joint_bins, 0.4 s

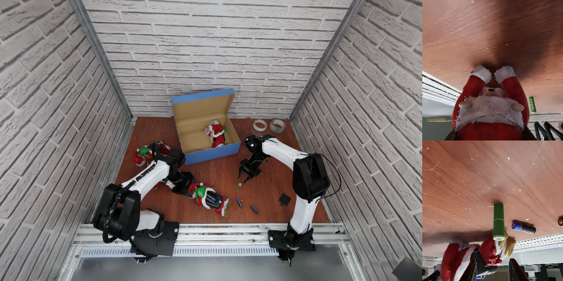R joints 27 113 84 -73 -30 63, 249 -84 86, -38 35 -85, -64 -77 -3, 33. L joints -15 74 43 -58 35 -91, 163 161 91, -13 -56 -82, 97 -24 1, 48. Camera -135 83 886, 61 1 -79, 7 -100 4

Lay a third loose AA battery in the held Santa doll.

128 127 127 129 127 128 92 128 128 128 128 128 128 117
